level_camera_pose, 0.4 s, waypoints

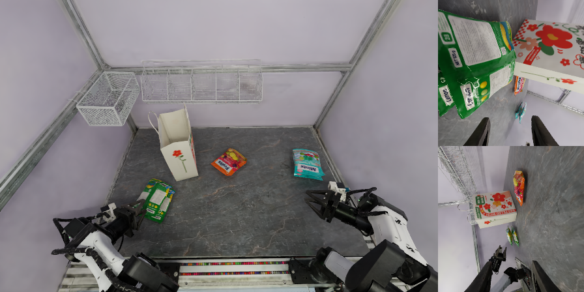R 335 623 266, -75 27 61, 17 96 -21, 45. L -294 661 242, 37 46 81, 8 -88 46, 45. Camera 792, 0 77 64, 100 0 0
R584656317425527561517596479045 L426665310537546581508412546045

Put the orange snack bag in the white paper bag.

R584656317425527561517596479046 L461668329535556575510418556046
